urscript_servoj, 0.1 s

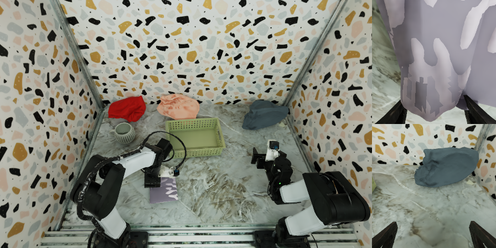R joints 2 88 10 64 8 -2, 354 -312 111, 96 -9 -25, -8 -99 7, 94. L joints -27 95 53 -49 -12 56, 249 214 40, 8 18 -98, -99 -10 -10, 71. Camera -131 72 881, 64 -2 -77, -1 -100 1
servoj([0.0413, 1.5379, 0.1741, 1.1099, 0.1393, -0.0364]) # right
rq_move(0) # right
servoj([-0.4743, 1.6554, 0.9322, -0.8557, -0.2116, 0.9831]) # left
rq_move(64) # left

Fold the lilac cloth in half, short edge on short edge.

servoj([-0.4627, 1.6802, 0.9337, -0.8293, -0.2133, 1.0034]) # left
rq_move(116) # left
